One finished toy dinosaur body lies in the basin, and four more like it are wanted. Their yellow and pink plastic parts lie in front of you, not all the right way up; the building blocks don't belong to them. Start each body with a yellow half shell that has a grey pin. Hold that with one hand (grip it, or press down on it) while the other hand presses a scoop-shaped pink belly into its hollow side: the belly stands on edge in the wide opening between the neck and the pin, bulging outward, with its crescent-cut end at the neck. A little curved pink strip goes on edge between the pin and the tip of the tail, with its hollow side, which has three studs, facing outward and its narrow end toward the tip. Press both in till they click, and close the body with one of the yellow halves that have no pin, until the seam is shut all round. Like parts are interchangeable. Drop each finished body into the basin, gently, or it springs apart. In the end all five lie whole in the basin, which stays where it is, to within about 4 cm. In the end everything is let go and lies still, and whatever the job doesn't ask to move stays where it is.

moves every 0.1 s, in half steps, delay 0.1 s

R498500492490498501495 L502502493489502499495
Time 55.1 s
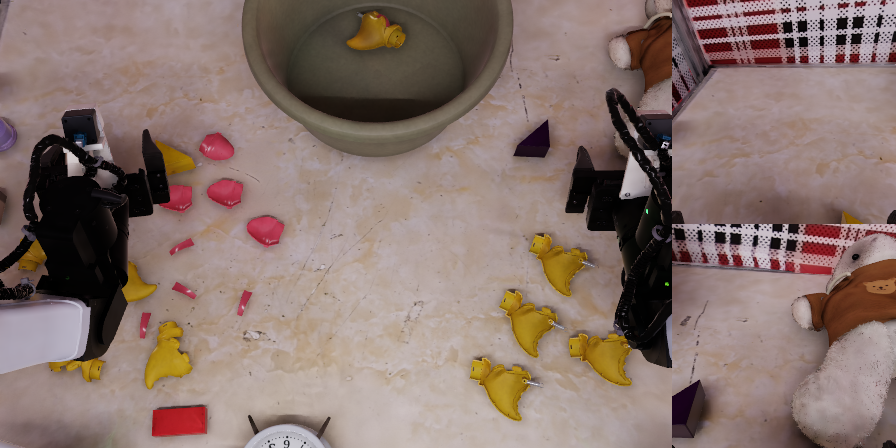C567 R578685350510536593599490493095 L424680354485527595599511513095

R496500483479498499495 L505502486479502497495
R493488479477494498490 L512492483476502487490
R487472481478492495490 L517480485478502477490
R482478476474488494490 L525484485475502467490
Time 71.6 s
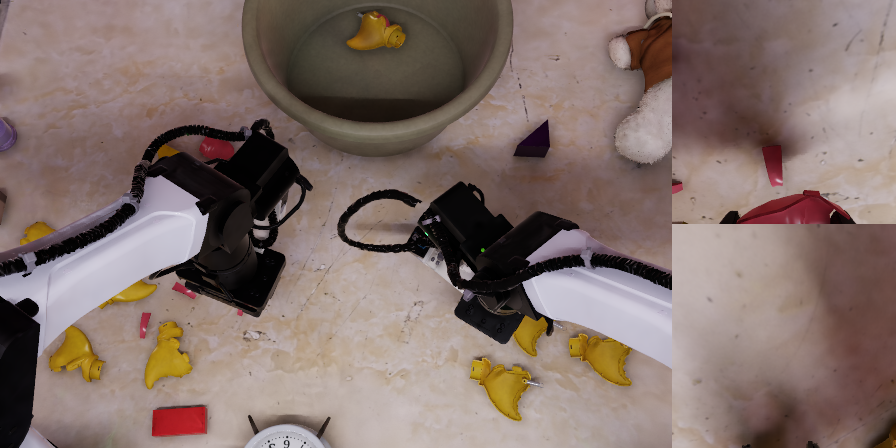C567 R541706313517596521553473581026 L466700310501600494591497459043

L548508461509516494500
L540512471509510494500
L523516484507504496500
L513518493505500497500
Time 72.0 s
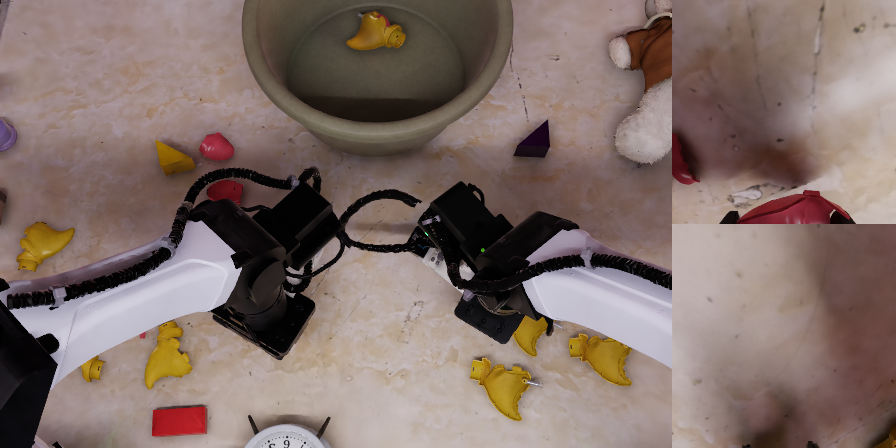C567 R541706313517596521553473581026 L472703301501600495585497448043

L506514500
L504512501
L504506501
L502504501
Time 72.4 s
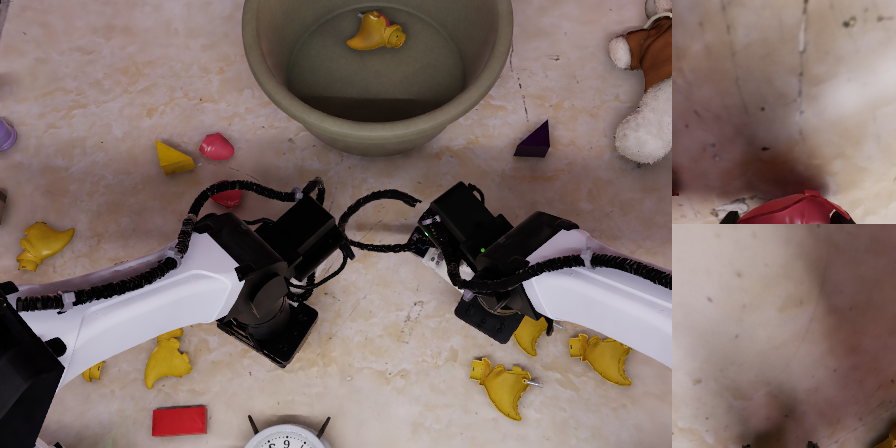C567 R541705313517596521553473581026 L473705300502600496585496448043

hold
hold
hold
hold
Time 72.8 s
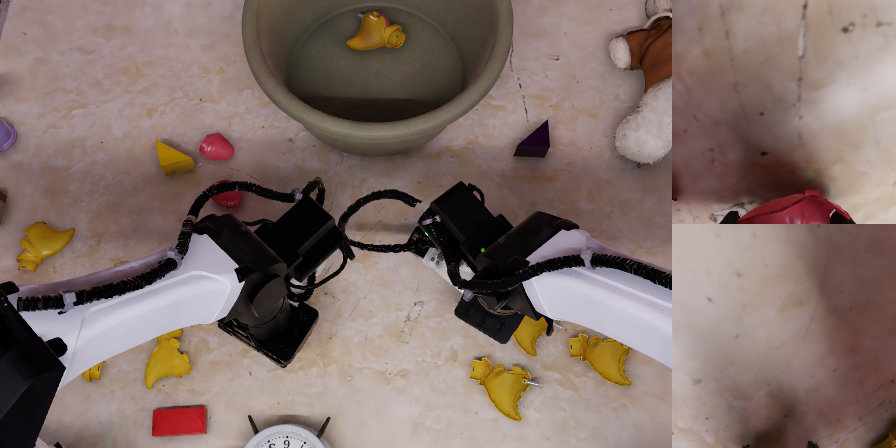C567 R541705313517596521553473581026 L473706301503600496585496448043

L502500500500498502517
L502500500500500502517
L502500500500500502511
hold
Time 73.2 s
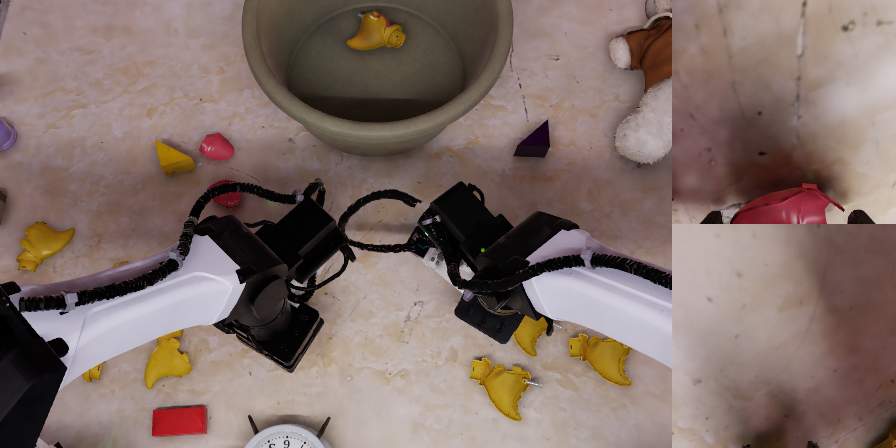C567 R541705313517596521553473581026 L473706300502600496585496448059

hold
hold
L487466499499504502500
L476436496495508505500
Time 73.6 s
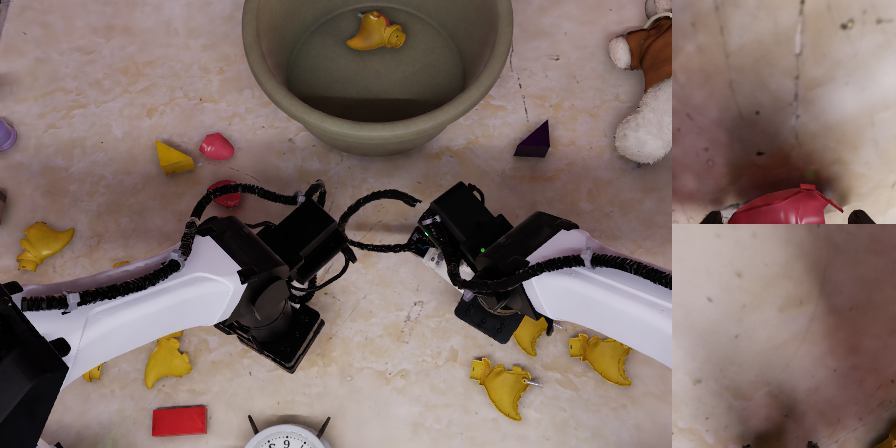C567 R541705313517596521553473581026 L473706300502600496586496448059

L445420526499506502500
L419414553503504497500
R491474498498488500500 L390436579507500496500
R482448494494476501500 L383460583509504496500
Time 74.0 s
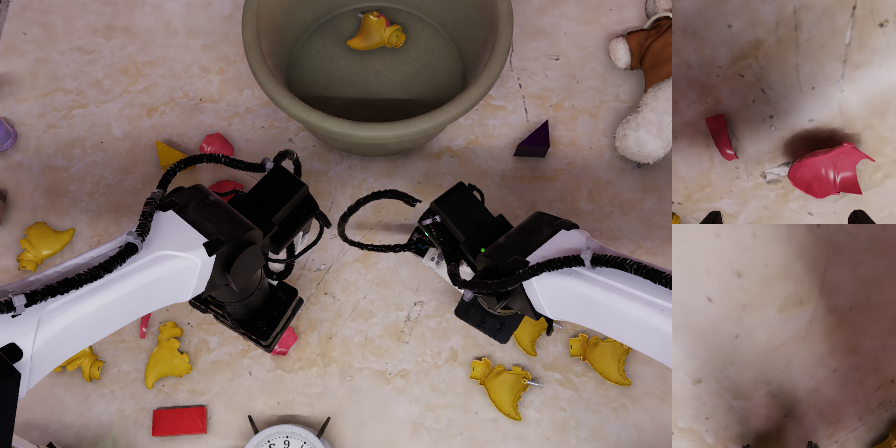C567 R541705313517596521552473581026 L466697306502600496586496450059

R436438500495444503500 L391496569506506499500
R397446499495416505500 L397522557502508500500
R364474493494396501500 L436530531500510500500
R353498488493388498500 L467538506498512500500
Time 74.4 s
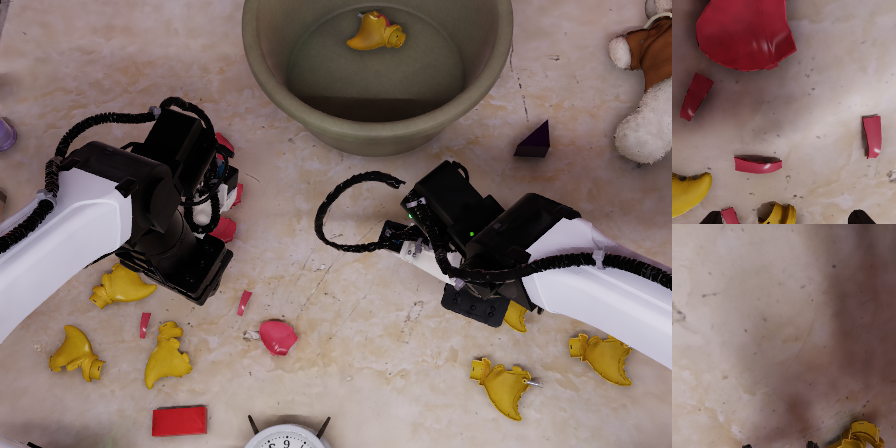C567 R530694316508596527531472591026 L447696317503600498589497454059

R353522488494390493500 L491526496498512499500
R353532490497392495500 L500512498501508498500
R365536495500402498500 L503504503501506498500
R376536498502412500500 L502504501
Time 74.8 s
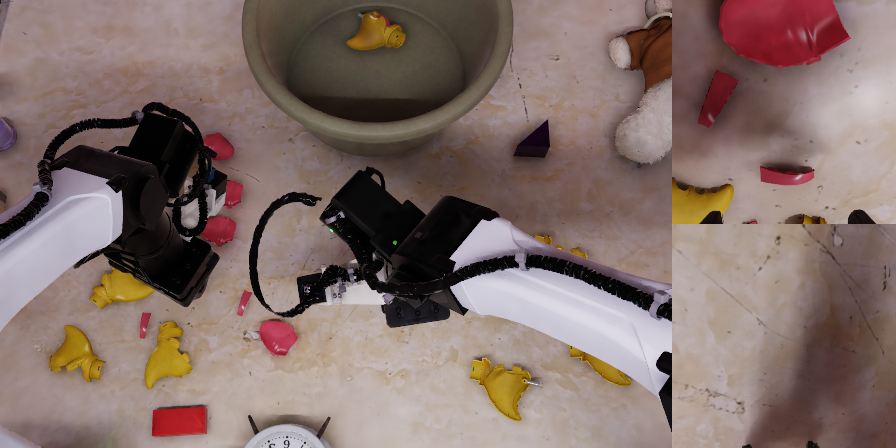C567 R508694315495596526479473594026 L444700317501600496587497452059

R401542498502430501500
R417546496502444501500
R446552491500464500500
R465554490498478499500
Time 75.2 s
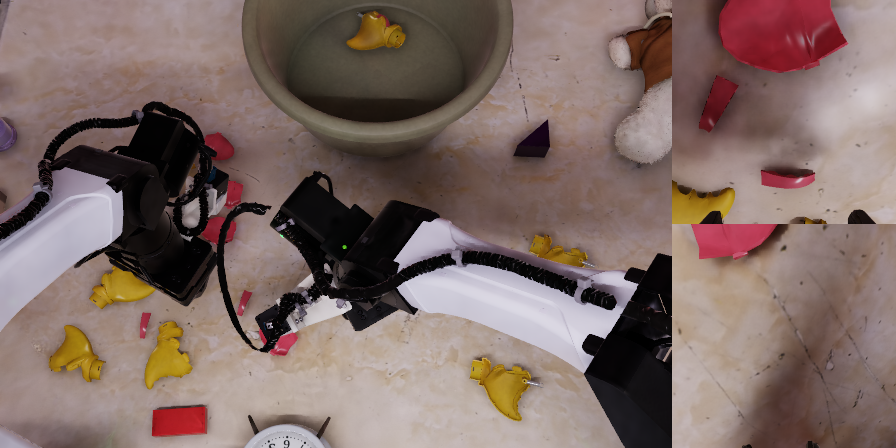C567 R494699315487596525450472582025 L444700317501600497587497450059

R481548488496486499500
R486544487496490499505
R490536486496492499500
R500500500500500500505 L500500500
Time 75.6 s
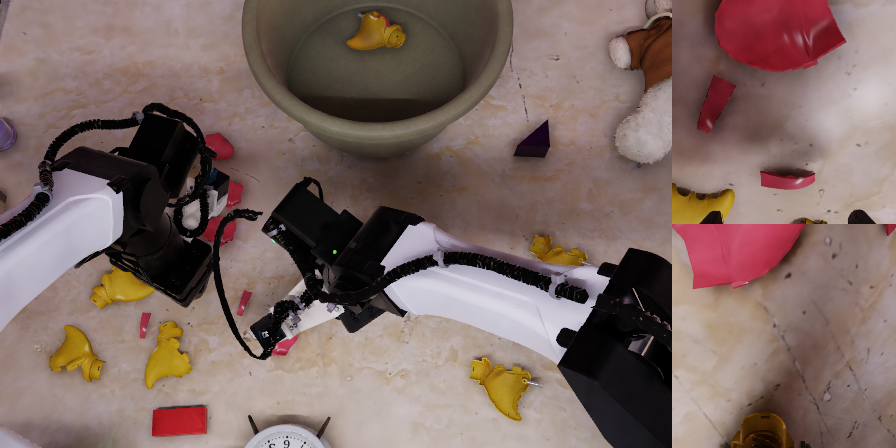C567 R492701316485596525446471579019 L444700317501600497586497450059

R500500500500500500505
hold
R498502499500498500505
R497500497
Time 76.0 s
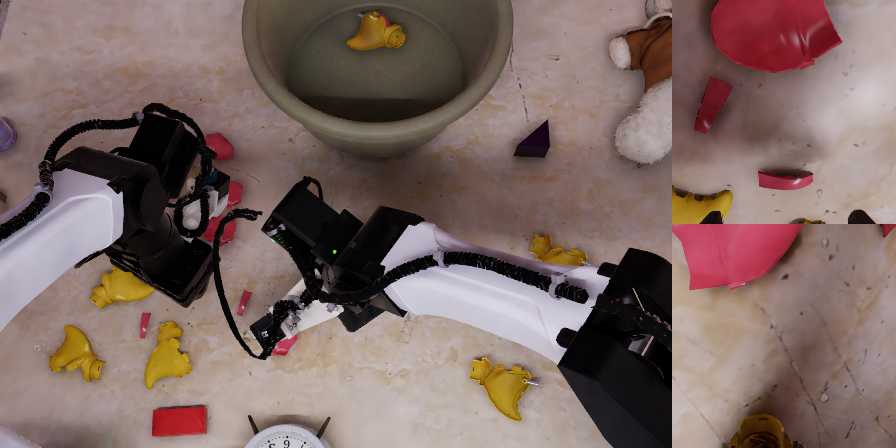C567 R492701316485596526446471579012 L445700317502600497586497449059

R497500497500500500505
R497502497500500500505
hold
R498502499500500500505
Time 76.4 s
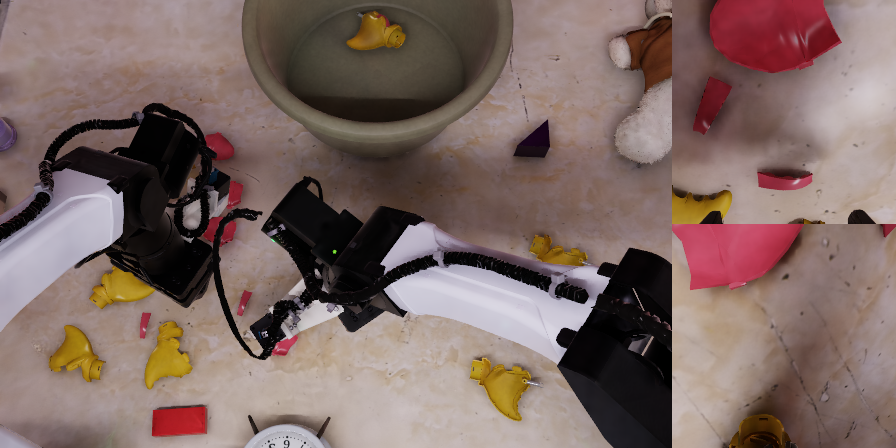C567 R492701316485596525446471579006 L445700317502600496586496449059

hold
R498502499500500500505
R498500500500500500505
hold
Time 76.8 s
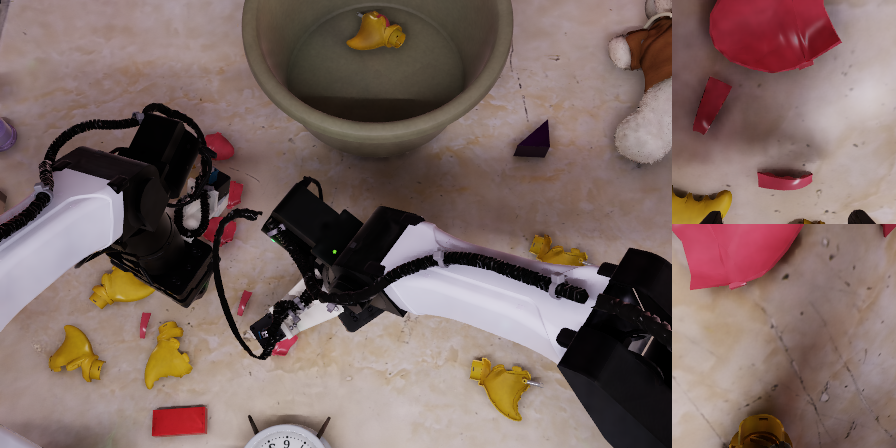C567 R492701316485596525446471579001 L445700317502600496586496449059

R498500500500500500505
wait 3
L500512498500498502495
L499526496502494501495
R500504498 L499536496502494501490
